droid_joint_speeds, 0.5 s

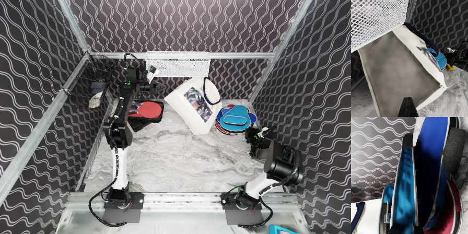R joints -26 96 29 49 -28 70, 403 -416 104, 96 5 -28, -26 -21 -94, 11. L joints -5 135 142 -43 66 15, 543 108 315, 26 -93 -25, -89 -33 31, 0. Camera -123 38 883, 62 0 -79, 0 -100 0

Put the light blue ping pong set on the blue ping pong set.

[0.13, 0.52, 0.15, 0.39, 0.15, 0.10, 1.00, -0.01, 0.02, 0.03, -0.04, -0.01, 0.01, 1.00]
